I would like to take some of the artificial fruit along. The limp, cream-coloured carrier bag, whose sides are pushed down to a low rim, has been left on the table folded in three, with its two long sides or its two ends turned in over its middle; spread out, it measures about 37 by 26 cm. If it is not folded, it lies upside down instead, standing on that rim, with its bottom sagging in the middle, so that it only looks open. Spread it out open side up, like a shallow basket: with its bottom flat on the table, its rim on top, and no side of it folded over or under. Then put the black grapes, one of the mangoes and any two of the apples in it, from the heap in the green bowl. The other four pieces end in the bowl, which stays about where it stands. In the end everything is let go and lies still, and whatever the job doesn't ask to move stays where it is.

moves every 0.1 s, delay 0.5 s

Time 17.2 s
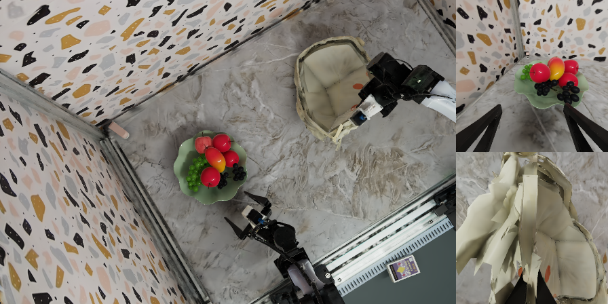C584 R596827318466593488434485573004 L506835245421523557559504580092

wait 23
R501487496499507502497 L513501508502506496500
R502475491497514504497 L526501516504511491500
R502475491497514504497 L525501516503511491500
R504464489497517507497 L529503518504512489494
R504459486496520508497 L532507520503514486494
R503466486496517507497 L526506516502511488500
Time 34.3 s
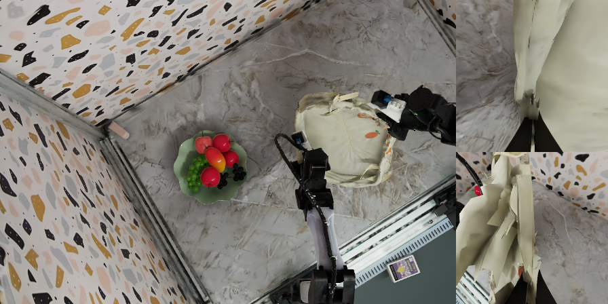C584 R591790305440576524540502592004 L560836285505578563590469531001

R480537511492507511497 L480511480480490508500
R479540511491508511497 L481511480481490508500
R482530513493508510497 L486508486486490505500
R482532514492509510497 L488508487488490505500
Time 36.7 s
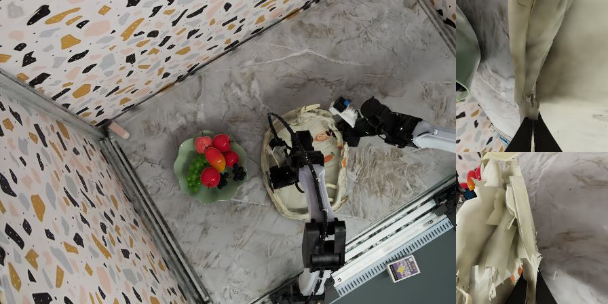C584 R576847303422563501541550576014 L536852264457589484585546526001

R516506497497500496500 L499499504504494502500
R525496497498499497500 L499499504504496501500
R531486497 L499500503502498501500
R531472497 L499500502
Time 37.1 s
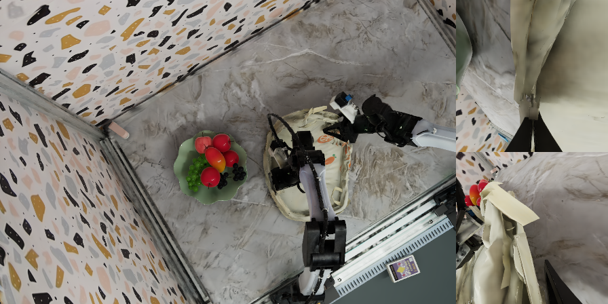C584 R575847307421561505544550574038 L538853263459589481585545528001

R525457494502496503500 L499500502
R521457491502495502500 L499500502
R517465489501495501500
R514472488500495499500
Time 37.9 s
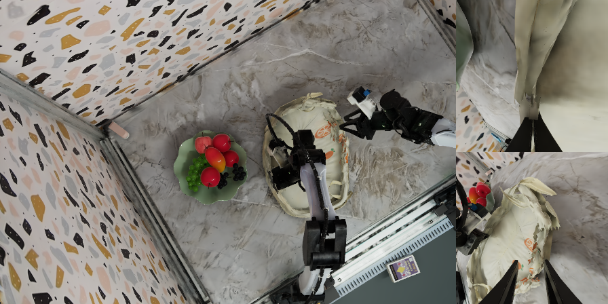C584 R588839308423563507548551571038 L538853264459590482583544534001

R502472495502496503500
R502474495502496503500
R502475495502496503500
R501474495502496503500
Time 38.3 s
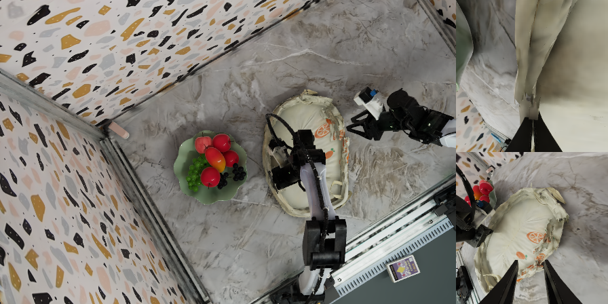C584 R592837306425566505550551570038 L538853264459590482583544534001

R501475496503496503500
R500478496503496503500
R500480496503496503500
R499482496502496503500
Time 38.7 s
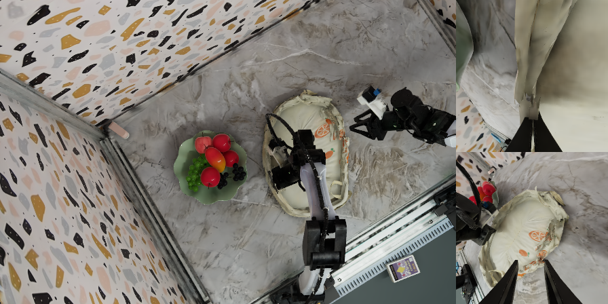C584 R593833306425566505550551570038 L538853264459590482583544534001

R498482496503496504500
R498481497503496504500
R498481497503496504500
R498483498503497504500
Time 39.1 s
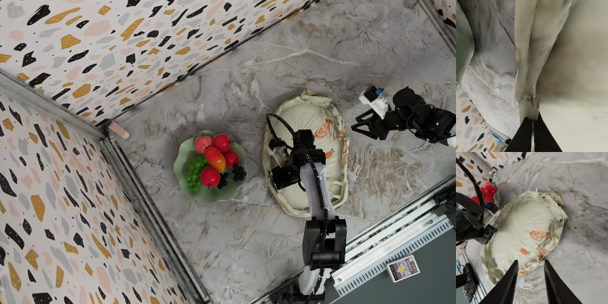C584 R593832306425566505550551570038 L538853264459589482583545534001

R498489498502498502500
R500497498
hold
R500502499
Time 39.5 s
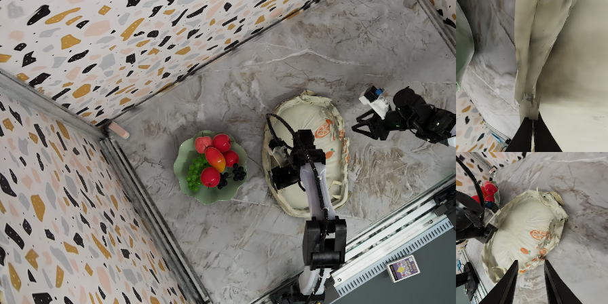C584 R593830305425566504548551571038 L538853264459589482583545534001

hold
hold
hold
hold
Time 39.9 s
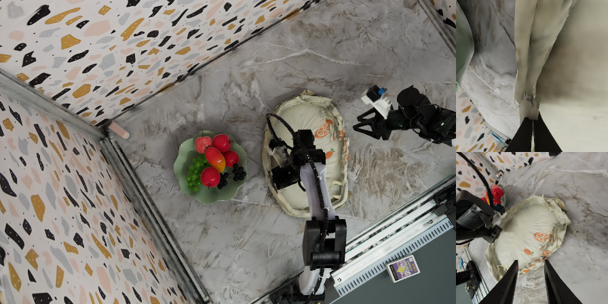C584 R593827305423564504546551573038 L538853264459589482583545534001

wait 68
R514498501500504500500 L500500500500500500528
R529497502500508500500 L500500500500500500528
R538496502500511500500 L504486502500502500519
R540494502500512501500 L509472504500504500500
R535496502500511500500 L512461505500505500500
R539500501499511499500 L505455503498512499516
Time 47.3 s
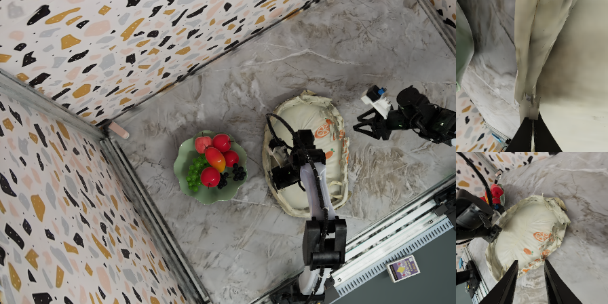C584 R593827305423564504546550573038 L538853264459589482583545534010

R545503500498513498500 L496451498496518499516
R550502500498514498500 L488449496495523499525
R551501499498514498500 L482448495496525499517
R550503499497514497500 L476453496496527499525
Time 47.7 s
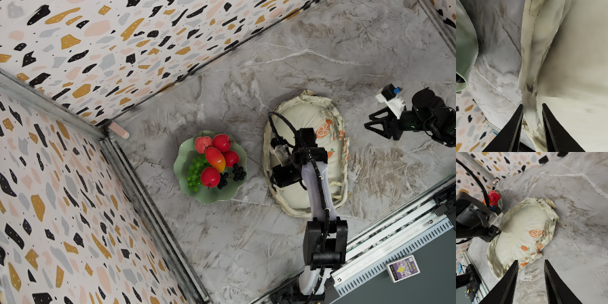C584 R603824306423562513552551569038 L540848266458589483584545531028

R550506498496514497500 L474459496495528500517
R550508497496514496500 L471467497495529500511
R551508496496514496500 L470472497495529500500
R550508496496514497500 L467478498496529499500
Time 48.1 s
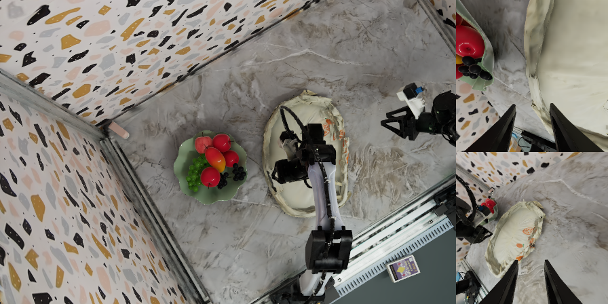C584 R616821308424561525561551561038 L539836267458590488589544513058

R549509495495513497500 L465483500498530499500
R533512492495508497500 L464488501499530499500
R517514489495502497500 L466492501499531499500
R505515488495497497500 L467494503499531498500
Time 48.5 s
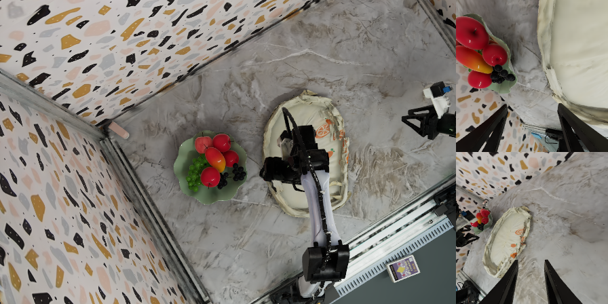C584 R630818310429560537569551551038 L531827265457590493590542486075

R503514490496497497500 L467494505500532498500
R501512491497497498500 L467493506500532498500
R501510492498497499500 L467493506501532498500
R501509493498498499500 L470492506501530498500
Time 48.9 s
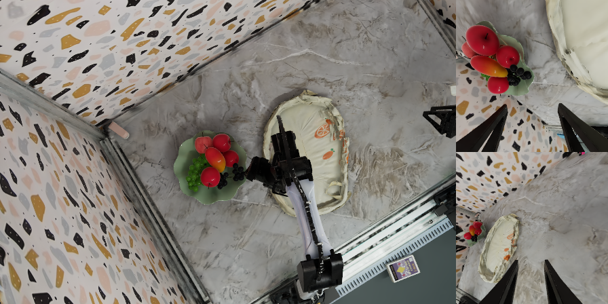C584 R643817312435561546576551540038 L518824262457590497584539461075

R501504495 L474492507502528498500
R500500498 L479492508502524499500
L488491511504518499500
L489491512505515499500
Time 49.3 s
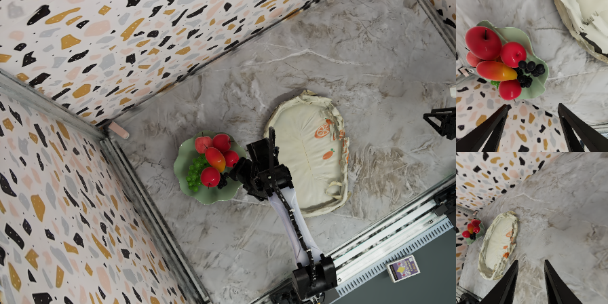C584 R643819310436563544577551540038 L505824260460592503571533438075

L490494511505513499500
L488495509504511499500
L488496509504510499500
L489496510504509499500
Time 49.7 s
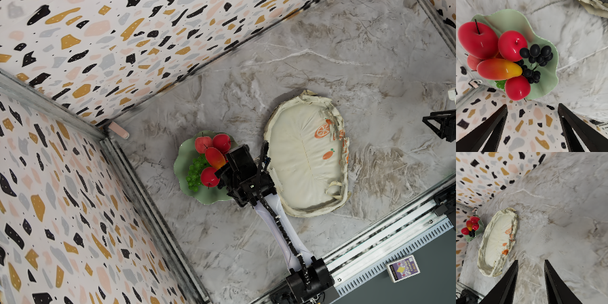C584 R643820309435564542576551540038 L497824259463593508557529423075

L489497509504509499500
L489498508504509499500
L492498509504507499500
L495498509505505499500
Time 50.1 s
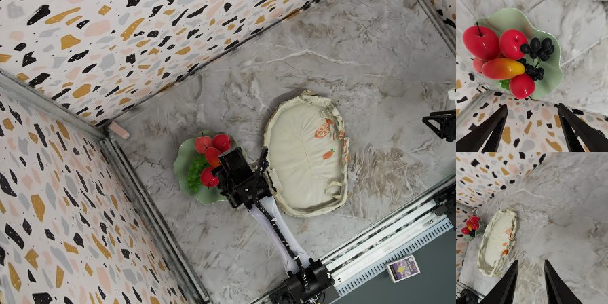C584 R643820309435564542576551540038 L494823259465593511549528417075

L497497510505503499500
L497497509505502499500
L497497509505501500500
L497497508505501500500
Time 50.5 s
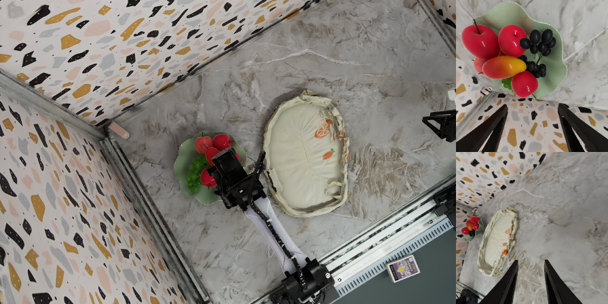C584 R643820309435564542576551540038 L491823259467594512543526414075

L498498507505500500500
L498498505503500500500
L499499503
hold
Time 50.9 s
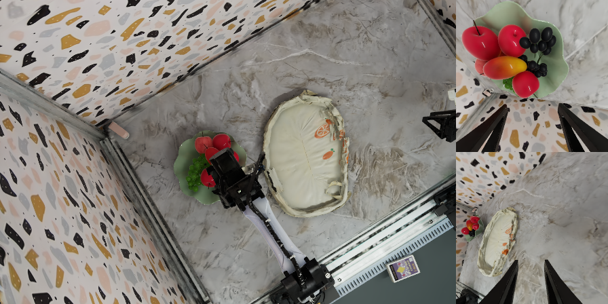C584 R643820309435564542576551540038 L491823260467594513542527413075

hold
hold
hold
L495513504
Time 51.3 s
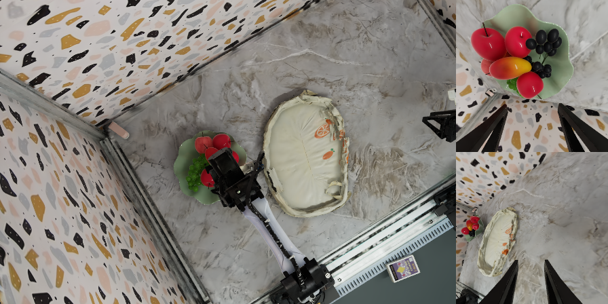C584 R643820309435564542576551540038 L490822261468593516541529414075

L491523507
L489530508
L490532506
L493526504
L495521503
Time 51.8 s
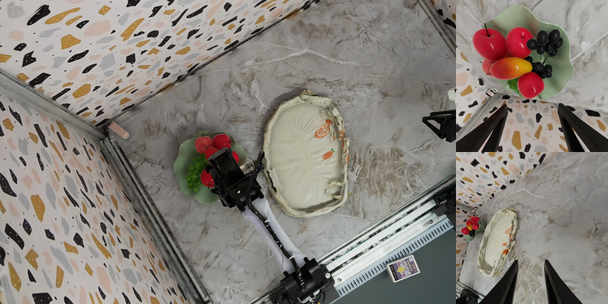C584 R643820309435564542576551540038 L490822262467593517541530414075

L496518502
L498518500
L498518499
L499517498
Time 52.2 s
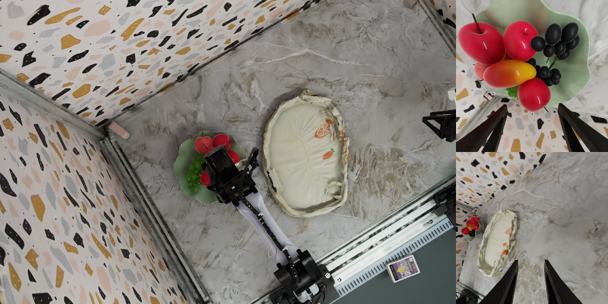C584 R643820309435564542576551540038 L486830264467593517542530414075

L499517499
L499517499
L499516500
L499513499
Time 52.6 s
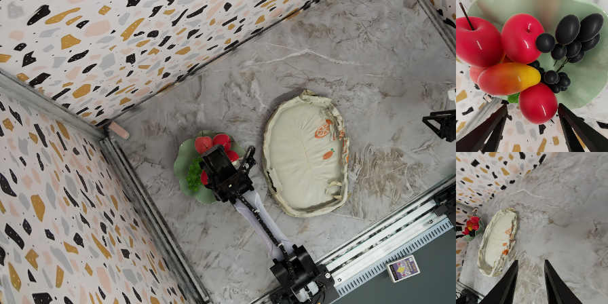C584 R643820309435564542576551540038 L485834266467593518541531414075

L500510499
L501508498500501499495
L501508498500501499495
L501508498500501499494
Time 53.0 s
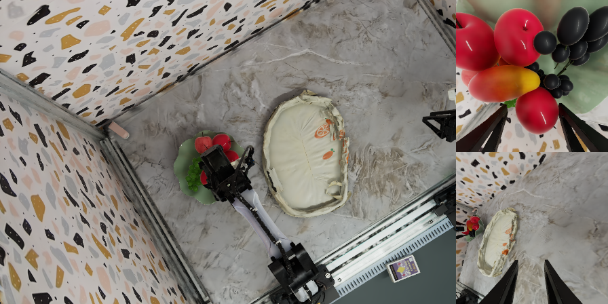C584 R643820309435564542576551540038 L484836266467593517542531414075

L501506499500500500494
L501505499500500500494
L501503499500500500494
L500501500500500500494
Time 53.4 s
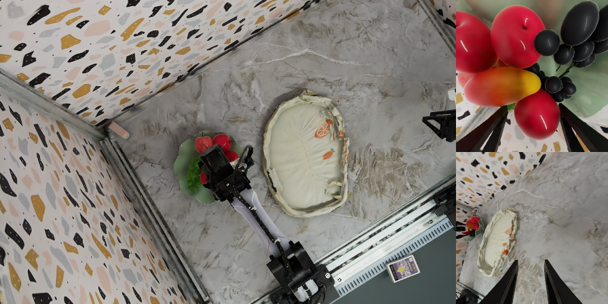C584 R643820309435564542576551540038 L484837266467593517541530414072

L500500500500500500494
L500499500500500500494
L500499500500500500494
L500499500500500500495
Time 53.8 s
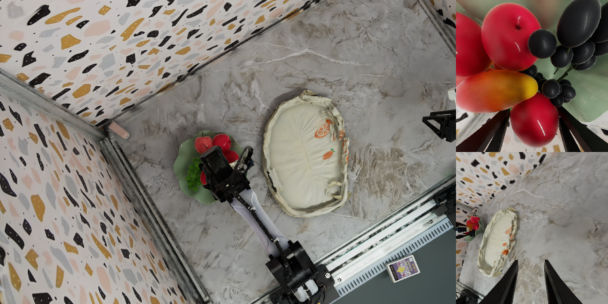C584 R643820309435564542576551540038 L484839265468593517541530414065

L500499500500500500495
L500499500500500500507
hold
hold
